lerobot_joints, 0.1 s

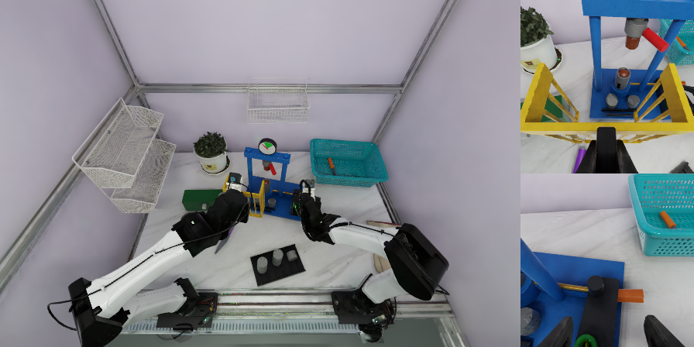R joints 41 87 43 7 39 26, 361 -130 125, 88 -7 -48, -8 -100 0, 61. L joints -48 61 59 -35 -29 -22, 269 120 262, 82 -21 -54, -23 -97 3, 14. Camera -117 57 869, 63 -1 -77, -1 -100 0
{"right_j1.pos": 40.9, "right_j2.pos": 86.7, "right_j3.pos": 42.5, "right_j4.pos": 7.2, "right_j5.pos": 38.7, "right_j6.pos": 25.6, "right_grip.pos": 66, "left_j1.pos": -48.2, "left_j2.pos": 60.9, "left_j3.pos": 58.6, "left_j4.pos": -35.1, "left_j5.pos": -28.6, "left_j6.pos": -22.2, "left_grip.pos": 15}

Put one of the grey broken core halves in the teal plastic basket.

{"right_j1.pos": 46.0, "right_j2.pos": 91.1, "right_j3.pos": 48.9, "right_j4.pos": -2.3, "right_j5.pos": 45.0, "right_j6.pos": 34.0, "right_grip.pos": 58, "left_j1.pos": -47.3, "left_j2.pos": 53.2, "left_j3.pos": 54.5, "left_j4.pos": -39.0, "left_j5.pos": -28.6, "left_j6.pos": -22.3, "left_grip.pos": 0}
